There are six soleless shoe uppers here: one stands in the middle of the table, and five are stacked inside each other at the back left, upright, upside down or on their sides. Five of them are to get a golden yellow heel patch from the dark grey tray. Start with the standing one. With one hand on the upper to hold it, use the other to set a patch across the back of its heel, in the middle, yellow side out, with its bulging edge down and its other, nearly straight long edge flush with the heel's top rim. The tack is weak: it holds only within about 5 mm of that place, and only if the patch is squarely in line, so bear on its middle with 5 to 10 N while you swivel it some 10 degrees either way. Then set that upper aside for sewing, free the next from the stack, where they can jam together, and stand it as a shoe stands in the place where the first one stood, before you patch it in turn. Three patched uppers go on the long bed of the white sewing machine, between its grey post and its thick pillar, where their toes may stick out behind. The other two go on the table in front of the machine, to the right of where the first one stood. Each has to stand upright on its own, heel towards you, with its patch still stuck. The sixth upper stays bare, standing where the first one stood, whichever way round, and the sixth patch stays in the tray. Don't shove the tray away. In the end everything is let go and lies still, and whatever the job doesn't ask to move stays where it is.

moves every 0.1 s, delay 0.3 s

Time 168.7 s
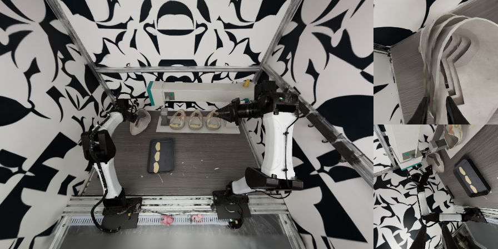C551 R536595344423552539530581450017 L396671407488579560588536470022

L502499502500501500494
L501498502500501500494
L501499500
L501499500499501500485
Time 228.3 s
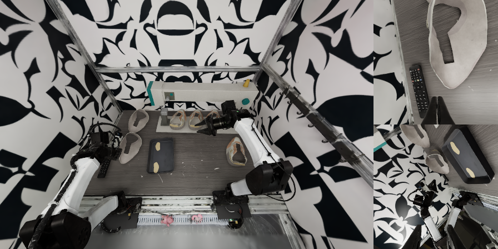C551 R514626345411544508532574441030 L392665331475586545592536482000

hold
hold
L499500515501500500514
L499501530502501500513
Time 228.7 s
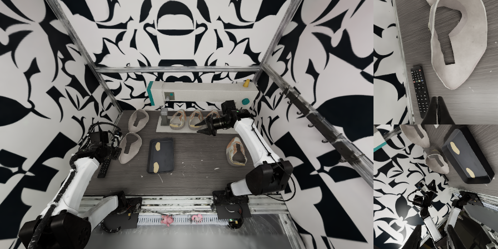C551 R514626345411544508532574441030 L391664331475585546592536483000

L499503540502501499521
L500505544502501499511
L501504541503502499515
L502503538503501499509
L502502526503500499505
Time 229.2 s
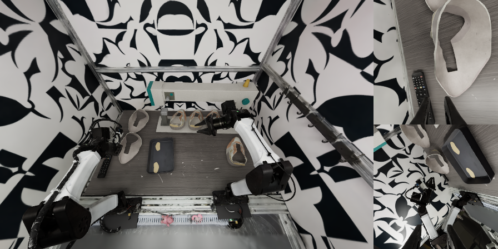C551 R514626345411544508532574441030 L390665338476586545592536482021

L503501515
L503501509
L502501509503500499500
L499510514504500499500
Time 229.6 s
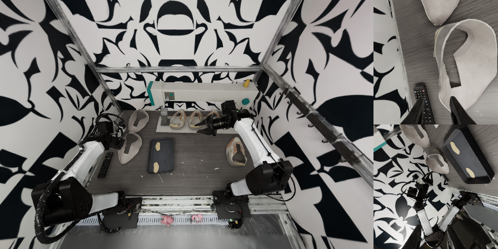C551 R514626345411544508532574441030 L390666348476586546591536480032

L496518518504500499500
L494527517
L494534512500500499500
L495532507498500499494
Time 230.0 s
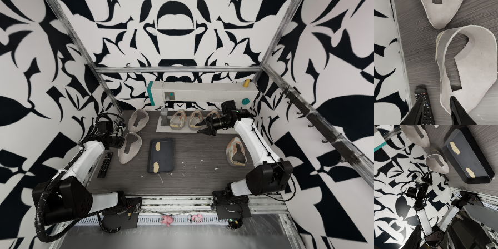C551 R514626344411544508532574440030 L390666350476585548591536481032

L497526505498500499494
L499518502499501500495
L500514499
L501513497
